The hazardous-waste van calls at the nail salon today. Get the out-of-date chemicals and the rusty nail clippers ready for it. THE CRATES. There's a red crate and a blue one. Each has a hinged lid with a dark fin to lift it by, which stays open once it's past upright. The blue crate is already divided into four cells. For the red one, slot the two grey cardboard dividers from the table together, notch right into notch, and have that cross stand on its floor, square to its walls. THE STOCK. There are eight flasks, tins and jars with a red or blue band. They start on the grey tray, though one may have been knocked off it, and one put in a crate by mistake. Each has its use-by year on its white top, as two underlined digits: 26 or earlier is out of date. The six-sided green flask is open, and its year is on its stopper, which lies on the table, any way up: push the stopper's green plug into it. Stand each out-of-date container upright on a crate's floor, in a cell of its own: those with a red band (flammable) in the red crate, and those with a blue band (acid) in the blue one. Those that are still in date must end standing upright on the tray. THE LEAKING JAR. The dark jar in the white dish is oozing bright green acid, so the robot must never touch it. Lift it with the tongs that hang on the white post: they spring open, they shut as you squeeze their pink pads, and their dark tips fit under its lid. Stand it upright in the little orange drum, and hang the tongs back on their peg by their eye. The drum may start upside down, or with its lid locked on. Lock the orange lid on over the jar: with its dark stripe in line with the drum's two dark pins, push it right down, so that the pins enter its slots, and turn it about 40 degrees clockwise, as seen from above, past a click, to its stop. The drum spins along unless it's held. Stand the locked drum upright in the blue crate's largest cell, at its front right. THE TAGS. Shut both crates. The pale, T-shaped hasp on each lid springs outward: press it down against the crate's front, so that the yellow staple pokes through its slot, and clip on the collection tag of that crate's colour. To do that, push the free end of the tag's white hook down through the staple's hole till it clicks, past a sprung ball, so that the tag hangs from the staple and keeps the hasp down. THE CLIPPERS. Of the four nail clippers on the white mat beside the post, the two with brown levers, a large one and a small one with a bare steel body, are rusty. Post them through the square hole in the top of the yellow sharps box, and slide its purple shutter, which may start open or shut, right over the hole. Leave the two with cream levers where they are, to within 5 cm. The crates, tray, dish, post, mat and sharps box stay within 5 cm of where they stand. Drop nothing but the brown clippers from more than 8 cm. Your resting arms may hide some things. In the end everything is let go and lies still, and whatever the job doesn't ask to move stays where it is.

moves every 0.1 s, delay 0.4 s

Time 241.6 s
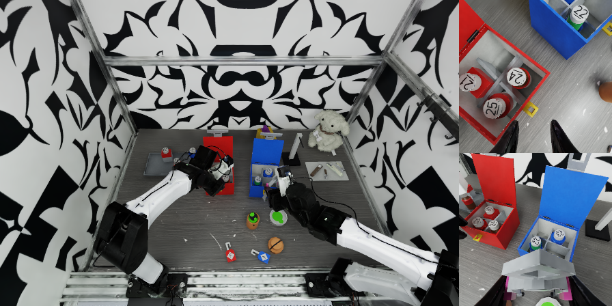C551 R540672356470549582594500534057 L488691365537586536566502425032

R523495530504503501500
R523494531505504502500
R522493532506504502500
R522494532506504502500
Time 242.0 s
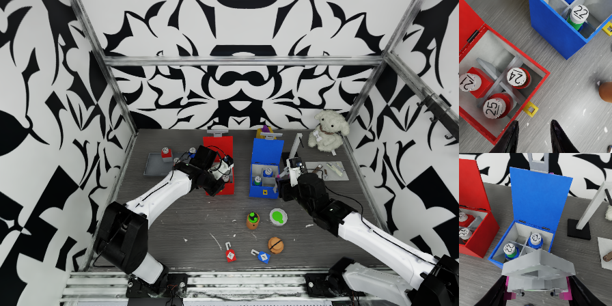C551 R551673366478550584597500525057 L488691365537586536566502425032

R521500531506503501500
R519504530507503501500
R517508529507502501500
R516514527506502501500
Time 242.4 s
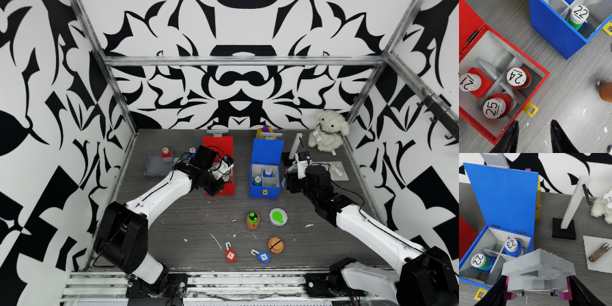C551 R561677375486552584599500517057 L488691365537586536566502425032

R515518525506502501500
R513516523507502501500
R508507518507501501500
R505498520508500501500
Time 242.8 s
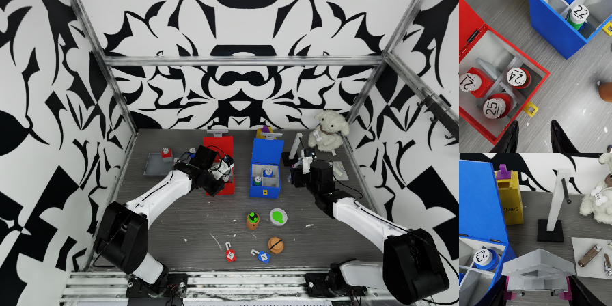C551 R570684383492552585600499510057 L488691365537586536566502425032

R502492523508500501500
R502493524507499501500
R500491522507499500500
R499484522508499501495
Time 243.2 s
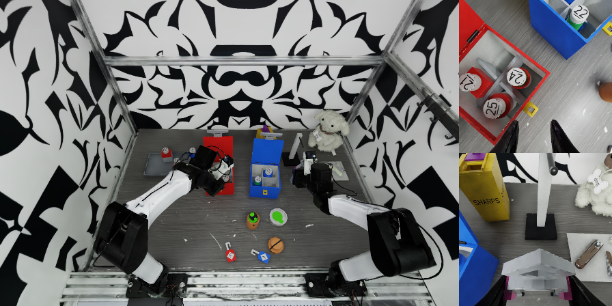C551 R575693388496553585600500506057 L488691365537586536566502425032

R497480521508499501495
R496480521507499501490
R497481519506499500490
R497484518506499500490
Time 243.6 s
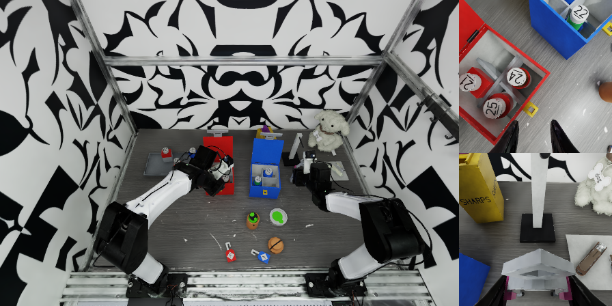C551 R577698392496553585600500504056 L488691365537586536566502425032

R497485517505499500490
R498487514505499500490
R498486511505499500490
R498486509504499500495
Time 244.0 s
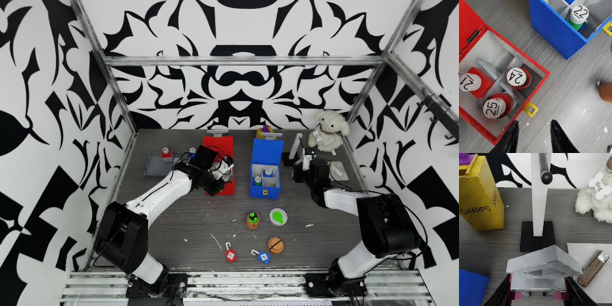C551 R577696396496550586600500504047 L488691365537586536566502425032

R498486509505499500495
R498486509505499500495
R498487508504499500505
R498488507504499500500
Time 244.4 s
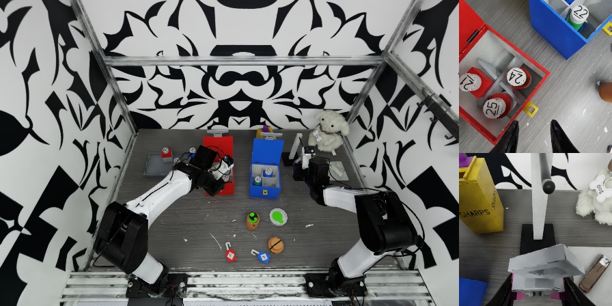C551 R576696398496550586600500504044 L488691365537586536566502425032

R499491505503499500500
R500496502
hold
hold
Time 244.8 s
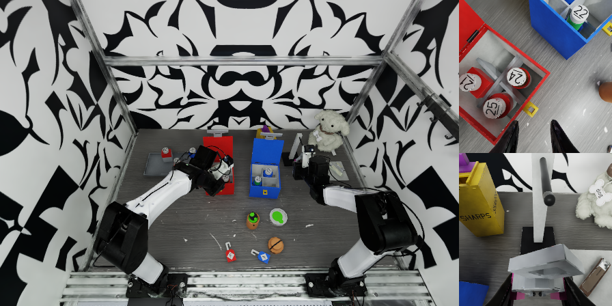C551 R576694399496549587600500505044 L488691365537586536566502425032

hold
hold
R500499503
R500498507
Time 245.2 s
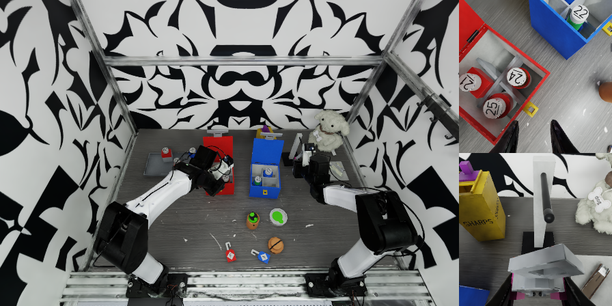C551 R576693400495547588600500506044 L488691365537586536566502425032

R501497510500500501500
R501499510
R501502508
R500504506
R499506506
R500506506
R500507506
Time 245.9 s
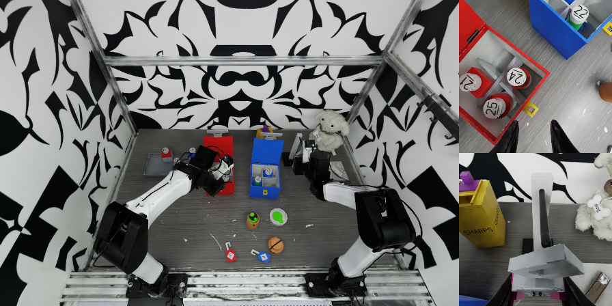C551 R576690403495545589600500505044 L488691365537586536566502425032

R500508506
R500509506497501500500
R500509506497501500500
R500508506497501500500
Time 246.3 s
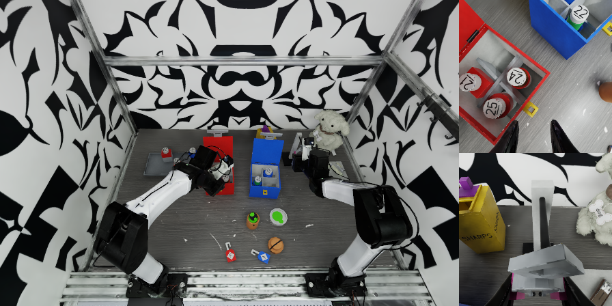C551 R576690406495544590600501506044 L488691365537586536566502425032

R501508506
R500506507
R500505507
R501504505
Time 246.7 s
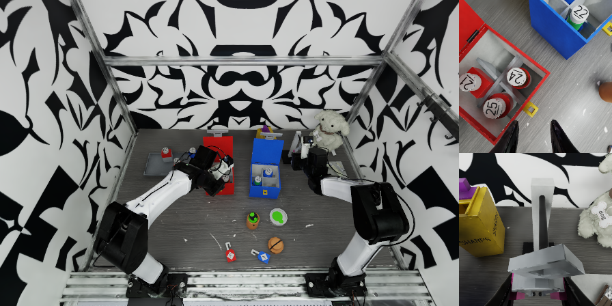C551 R576691409494544589600501506044 L488691365537586536566502425032

R501503502
R501503500
R501503499
R501503499
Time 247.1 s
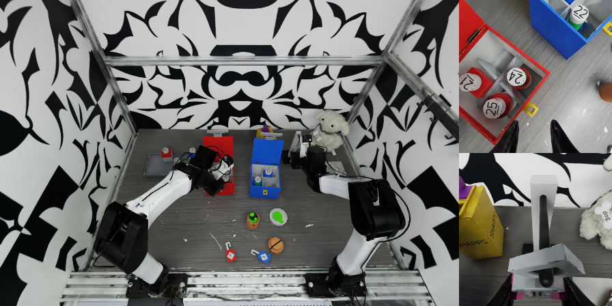C551 R575692411495545589600501506044 L488691365537586536566502425032

R501503499
R501503499
R501503499
R500503499
R500502499
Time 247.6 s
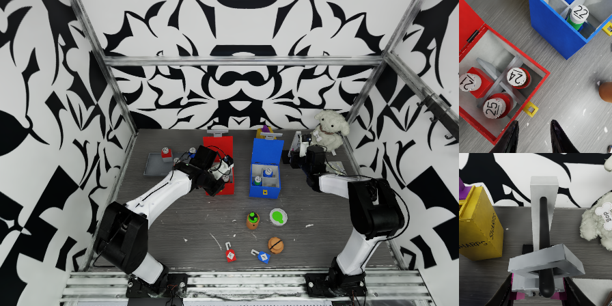C551 R575692412495545589600501506044 L488691365537586536566502425032

R500502499
hold
hold
hold
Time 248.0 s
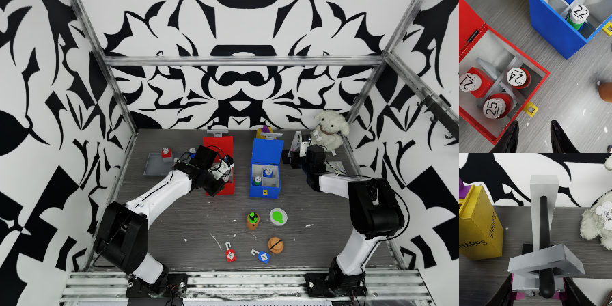C551 R575692412495546589600501506044 L488691365537586536566502425032

R500500503500501500500
R499499506500503500500
R499498506500503500500
R499499507
R501500507
R500500507
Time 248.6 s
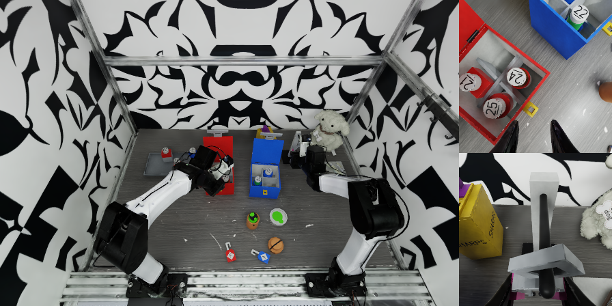C551 R575692412495546588600501505044 L488691365537586536566502425032

R500500504
hold
hold
R498499501
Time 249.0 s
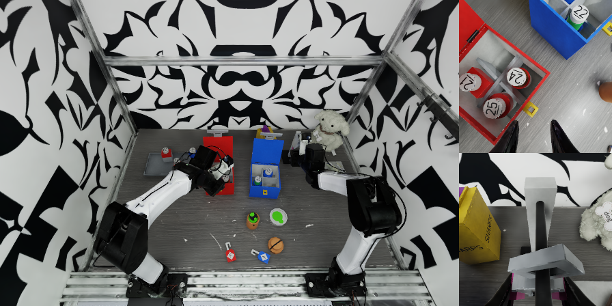C551 R576693414496547588600501504044 L488691365537586536566502425032

R498499500
hold
hold
hold
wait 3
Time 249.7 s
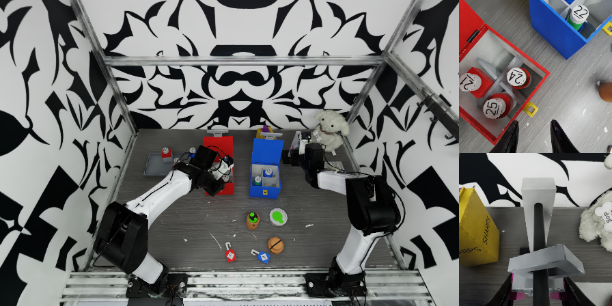C551 R576693415497547588600501503044 L488691365537586536566502425032

R499499501500500501535
R499499501500500501535
R499499501500500500521
hold
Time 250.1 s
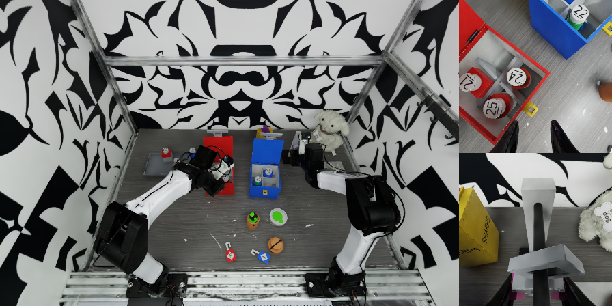C551 R576693415498547588600501502044 L488691365537586536566502425032

R499502499
R499502499
R500499484 L497492493501501498500
R501497469 L495484486501503497500
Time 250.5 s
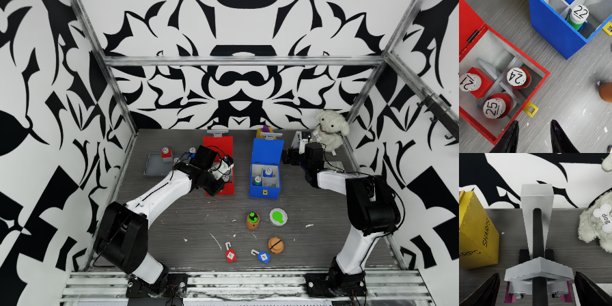C551 R576692415498546589600501502078 L488691365537586536566502425032

R502495455 L493477479502504495500
R502488463 L495479480502504495500
R498486465501497500495 L501492481502507493500
R495493462498493499495 L507506481501509492500
R492502452494490497490 L511513482502511489500
R492503461494491497490 L511505489503509490500
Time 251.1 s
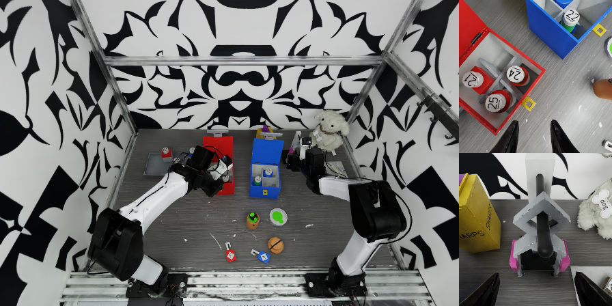C551 R576693407498549587600500502078 L488686362540584537565502424032

R489504460492489497490 L514498493507510488500
R487509457491487496493 L516495494509511486500
R486513447488485495500 L517499490509512485500
R488512456490487496500 L514497493507510487500
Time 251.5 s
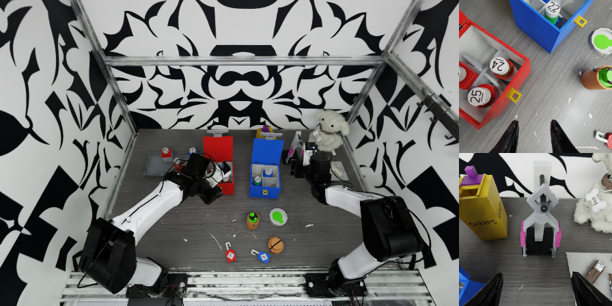C551 R575689396495548587600500506068 L488690355547582533560497420032

R488512456490486496500 L516496494508511486500
R487515453489486495500 L517495493509511485500
R485518445487484494500 L517499489509512485500
R488515455489486495500 L515496492508511487500
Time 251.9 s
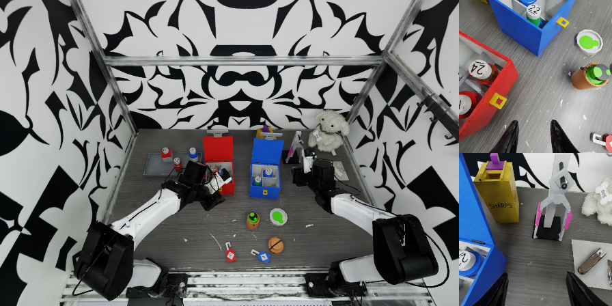C551 R572688386488553584599498515060 L491693352557576531553494416032

R489517455489487496500 L516494493509511486500
R489522452489488496500 L517494493509512485500
R486523444488486495500 L516499489509512485500
R489519454490489496500 L514497491507510487500
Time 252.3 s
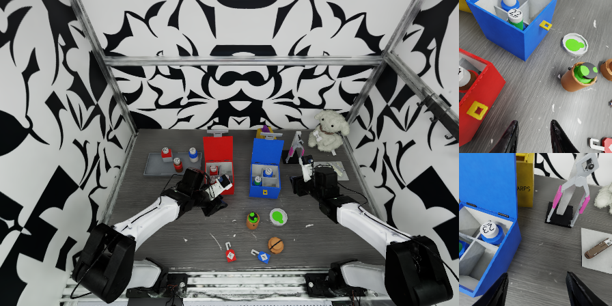C551 R568688375480558579596496527060 L494696348567568528545492411032

R490519455490490496500 L514498492508511487500
R490523453489490496500 L516499491508512486500
R488526446489489495500 L516503488507513485500
R493522457491492496500 L513501490507511487500
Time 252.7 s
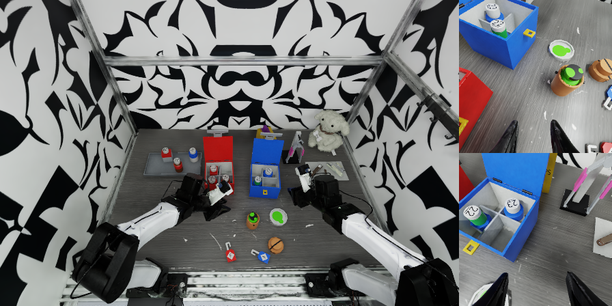C551 R564689363474564573593495537060 L497698345577559525537491407032

R495523457490493496500 L514500493507510488500
R496525457489494495500 L516501496508509488500
R494527450488493495500 L517506496507509488500
R497524458490495495500 L513504496506508490500
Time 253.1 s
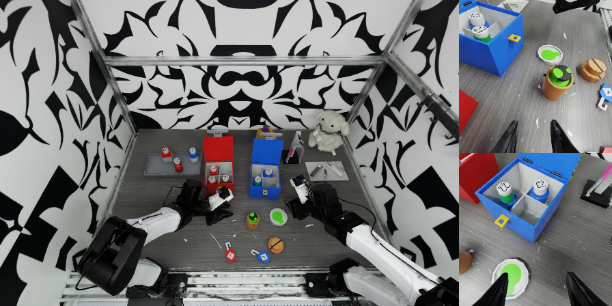C551 R558691351467568566588495548060 L501701342584550520528491404032

R499524459490497495500 L513502500505507492500
R499524457490497494500 L514500504505505493500
R498524453490495494500 L514506505504504495500
R503522462491498495500 L513503505503503495500
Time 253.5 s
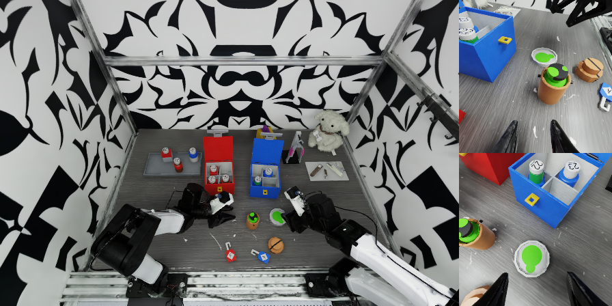C551 R554694340462572558582496557060 L503705341589543516521492403032

R506521468492500494500 L511496505504503495500
R507521473493501494500 L509490504505503496500
R505519474494500494500 L507490502504503496500
R507518479495500495500 L506492500503503497500
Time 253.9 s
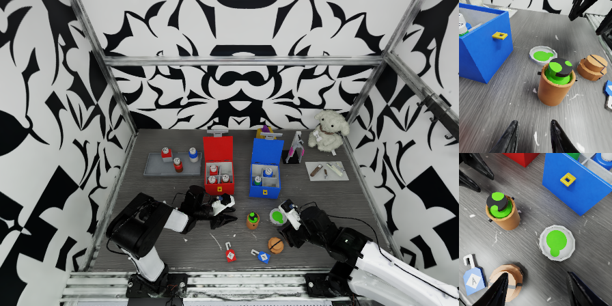C551 R549697327459576550576498565060 L505710342590540514519493402032

R508516483496501496500 L506493499502503497500
R509515486496502496500 L505494499502503497500
R509514487496501496500 L505495499501502498500
R509513489497501496500 L503497499
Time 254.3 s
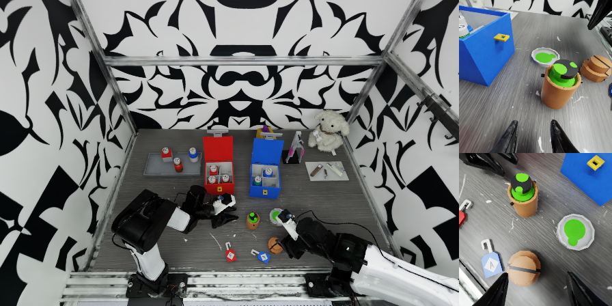C551 R546699319458579545573499568060 L506710343591538515519495402032

R509513489497501495500 L502499499
R508513489497500495500
R508512491498501496500
R510512495498502496500
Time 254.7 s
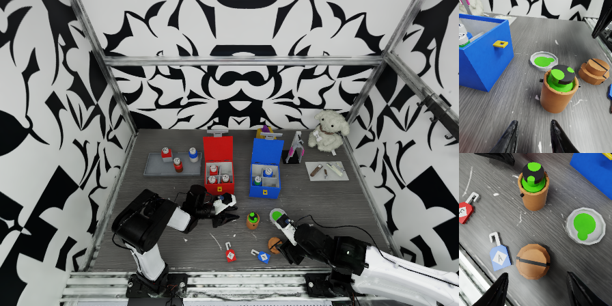C551 R546700315458580543572501569060 L508708343592536514517496401032

R510511497499502496500
R511511498499502496500
R511511498499501496500
R510511498499501496500
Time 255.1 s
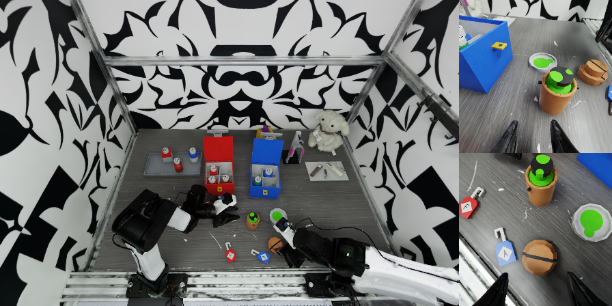C551 R545701313457581541571502570060 L508708343592536514516496401032

R509509498499501496500
R506505499
R503502500
hold
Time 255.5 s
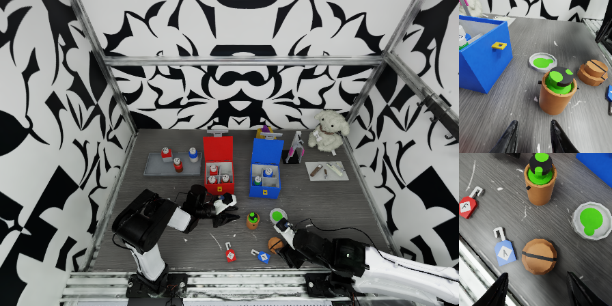C551 R546702312459581542572501569060 L508708343592536514516496401032

hold
hold
hold
R495507504
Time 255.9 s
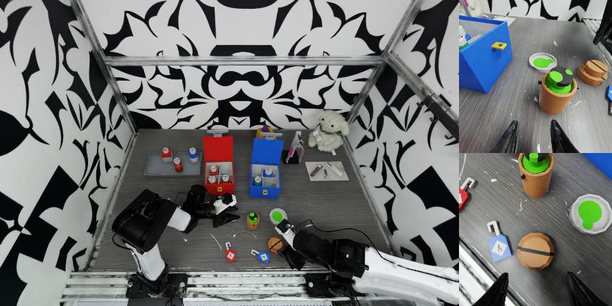C551 R548703312461582541573500569060 L508708343592536514516496401032

R491513506500501500500
R488515508
R486511510501502503500
R486501509502502505500
R486499509502501506500
R486499509502500505500
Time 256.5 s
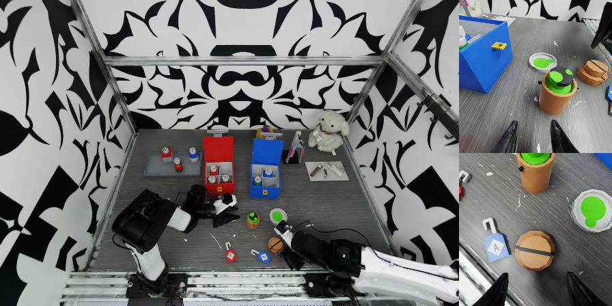C551 R548707312464584540573498569060 L508708343592536514516496401032

R488501509502500505500
R489503507501500504500
R489502506502499504500
R488502506502498504500
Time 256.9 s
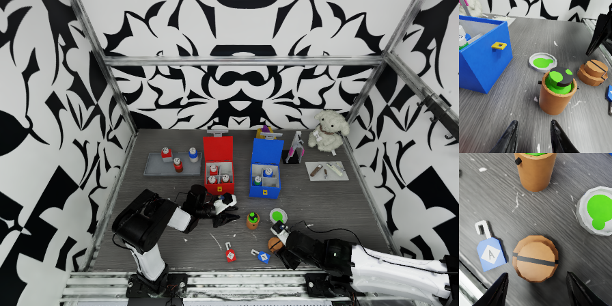C551 R546710314465584541574498568060 L508708343592536514516496401032

R489500506502498504500
R490498505501498503500
R492497503501498503500
R493497502500498503500
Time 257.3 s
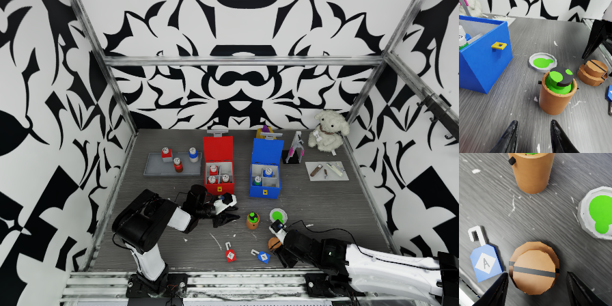C551 R545713315465584541575498567060 L508708343592536514516496401032

R494497501500498503500
R494497501500498502492
R494498500500498502492
R496498500500499501484
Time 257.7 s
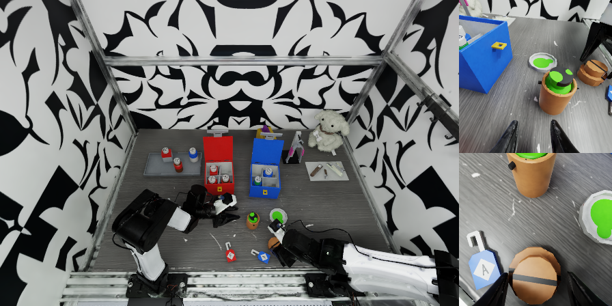C551 R544713316464583542575498566060 L508708343592536514516496401032

R497498500500499501484
R498499500500500501484
R499499500500500500485
R499499501501500500492
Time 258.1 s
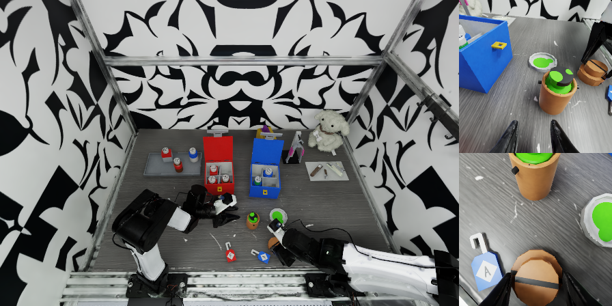C551 R543713316463583542574499567050 L508708343592536514516495401032

R499499501501500500492
R500499501500500500492
hold
hold
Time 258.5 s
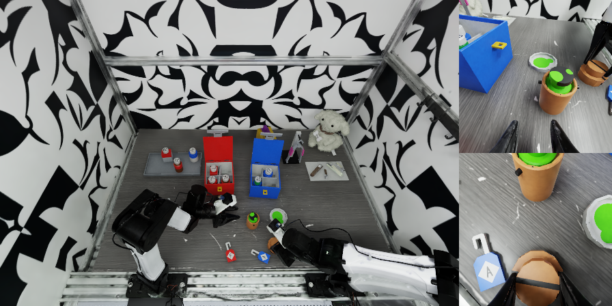C551 R542713316462583541574500568041 L508708343592536514516495401032

hold
L493498493501501499532
L487496485501501499532
L481494478501502498517
L478490473501503497500
L478489473502503497500
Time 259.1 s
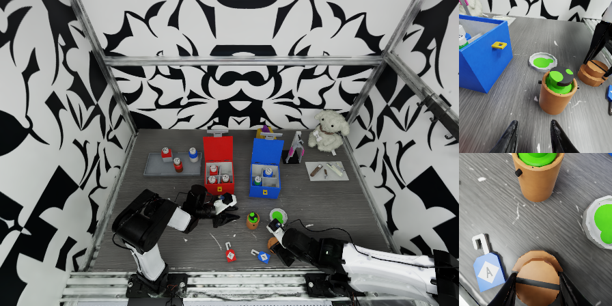C551 R542713316462583542574500568041 L508708343592536514516495401039

L479490470501504497500
L484491467500506497500
L487492465500507497500
L495493463499509497500
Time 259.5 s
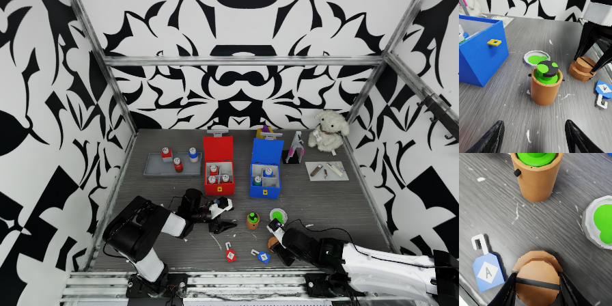C551 R542713317462583542574500568041 L503707338593535514516496401063

L500494462499510497500
R500484500 L505495467499510497500
R500469500 L508496469498510498500
R500459500 L509496473498509498500
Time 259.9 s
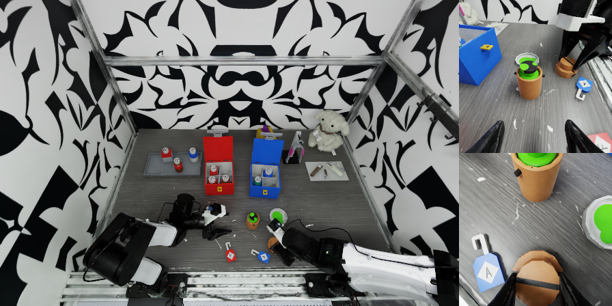C551 R542713316462583541574500568041 L499703330594533512513498401063

R499461503500494499490 L512495472498509498500
R500471505499488496490 L514495471498509497500
R497484508499481494490 L513502482499504496500
R490490508499475494490 L511507496500497495500
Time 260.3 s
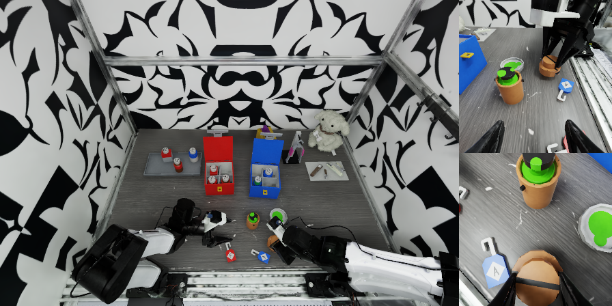C551 R541706317460581542574501568041 L501701322595531504505499400063

R485493507499471495490 L507512512501491495500
R481493507499468497490 L505508521504488494500
R479490507499467499490 L505499529507489492500
R478487507500467501490 L505495532508491492500
